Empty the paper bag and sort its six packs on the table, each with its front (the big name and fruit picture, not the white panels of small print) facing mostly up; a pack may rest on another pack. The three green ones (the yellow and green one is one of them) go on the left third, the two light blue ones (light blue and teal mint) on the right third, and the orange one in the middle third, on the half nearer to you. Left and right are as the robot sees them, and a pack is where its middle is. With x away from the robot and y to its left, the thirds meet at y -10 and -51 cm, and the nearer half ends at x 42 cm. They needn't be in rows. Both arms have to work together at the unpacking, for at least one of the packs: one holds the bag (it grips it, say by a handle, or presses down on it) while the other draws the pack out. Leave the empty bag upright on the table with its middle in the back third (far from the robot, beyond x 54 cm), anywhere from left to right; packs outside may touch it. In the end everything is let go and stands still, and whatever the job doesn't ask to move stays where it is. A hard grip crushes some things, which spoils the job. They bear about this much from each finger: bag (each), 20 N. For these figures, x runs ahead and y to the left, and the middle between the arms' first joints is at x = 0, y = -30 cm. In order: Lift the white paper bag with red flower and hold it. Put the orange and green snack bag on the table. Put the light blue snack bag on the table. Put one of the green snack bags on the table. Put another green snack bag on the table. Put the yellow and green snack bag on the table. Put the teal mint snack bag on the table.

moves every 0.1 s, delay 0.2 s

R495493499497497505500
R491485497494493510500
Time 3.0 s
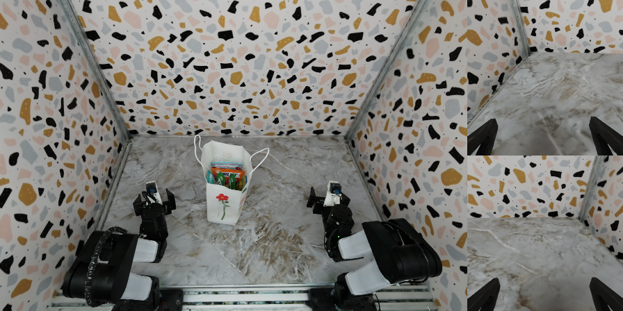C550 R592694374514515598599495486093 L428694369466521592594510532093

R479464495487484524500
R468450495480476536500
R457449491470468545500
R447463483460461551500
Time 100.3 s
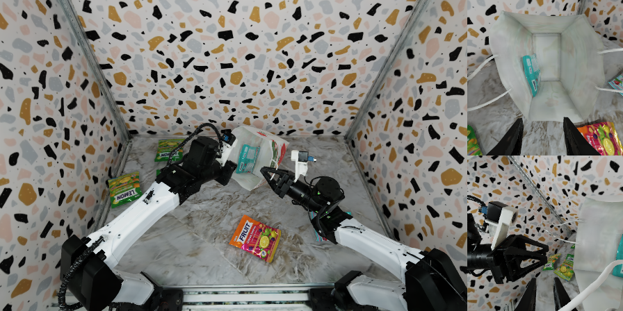C550 R524646362420489558539565566019 L501653371549555567581499441041

R500503501497500501500
R500503501497500501500
R500503501497500501500
R500503501497500501500 L504506506500493501500
R500503501497500501500 L508512512501487502500
R500503501497500501500 L514524524501476503507
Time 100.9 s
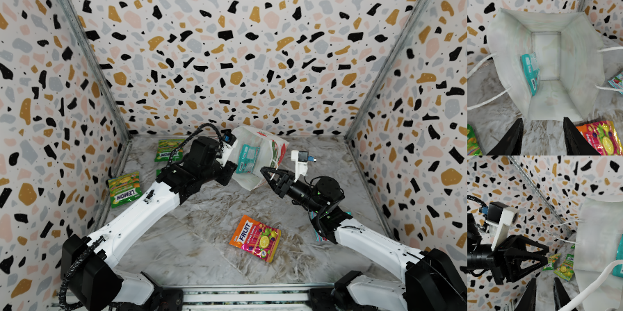C550 R524646362420489558539565566019 L501654371549556567581499441041

R500503501497500501500 L515530535503466504507
R500503501497500501500 L513530543505461503508
R500503501497500501500 L508526546507460503500
R500503501497500501500 L498519546508466501500
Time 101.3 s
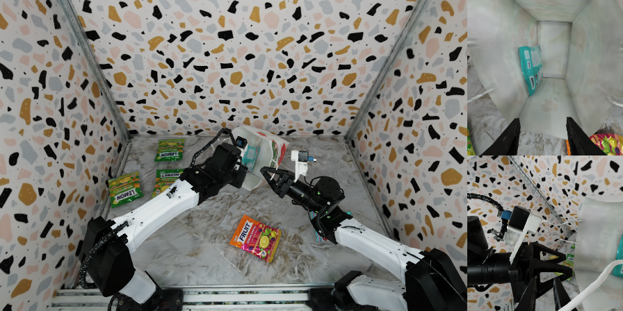C550 R524646362420489558539565566019 L509664375533561572589503455048

R500503501497500501500 L493515545508472500500
R500503501497500501500 L490515542507481499500
R500503501497500501500 L490516542506487499500
R500503501497500501500 L489518542504492499500
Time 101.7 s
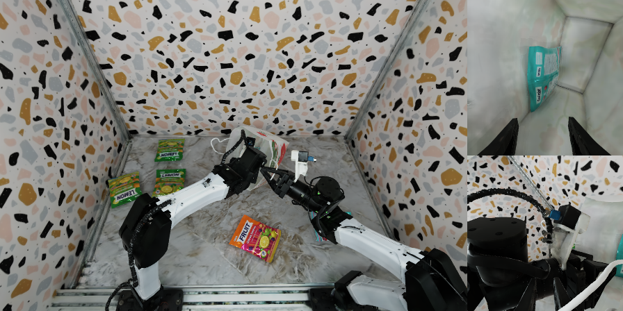C550 R524646362420489558539565565019 L514675388510560579598508481051

R500503501497500501500 L491517541504494500500
R500503501497500501500 L497514532503497500500
R500503501497500501500 L503511523503499500500
R500502501497500501500 L502511518
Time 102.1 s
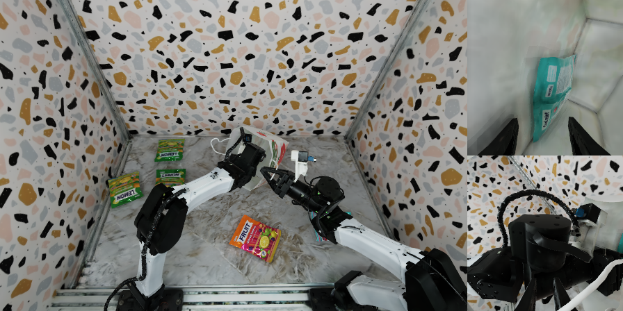C550 R524646362420489558539565565019 L512682399504558581599508490051

R500502501497500501500 L502512517
R500502501497500501500 L502513517
R500502501497500501500 L503514517
R500502501497500502500 L504513514501501500500
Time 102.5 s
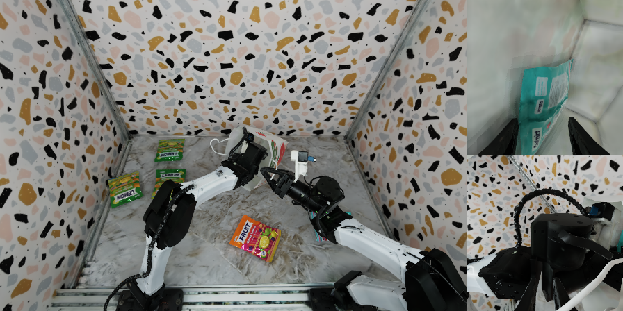C550 R524646362420489558539565565019 L515685404504557582599507490051

R500502501497500502500 L505512512500502499500
R500502501497500502500 L509508505498508495495
R500502501497500501500 L513503501497513491495
R500502501497500501500 L517501497496517488494
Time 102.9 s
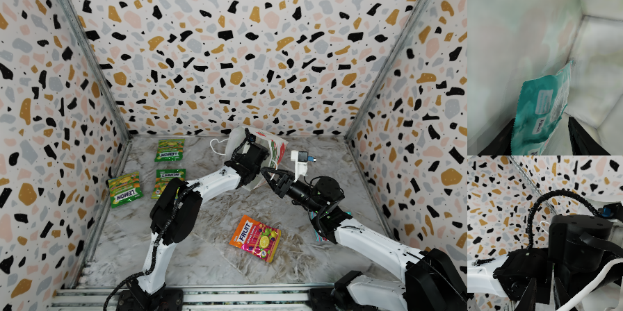C550 R524646362420489558539565565019 L517689407506558582599506489050

R500502501497500501500 L518501493495518487495
R500502501497500502500 L518500489494520486494
R500502501497500502500 L519495488495520485494
R500502501497500501500 L517491488496518486494
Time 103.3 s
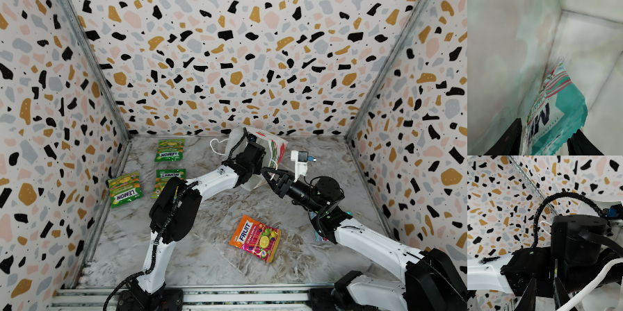C550 R524646362420489558539565565019 L523692406523561576597494476043

R500501501497500501500 L515487489498516487500
R500502501497500501500 L511487491500512491500
R500502501497500501500 L508488493501509494500
R500501501497500501500 L504489495502506496495
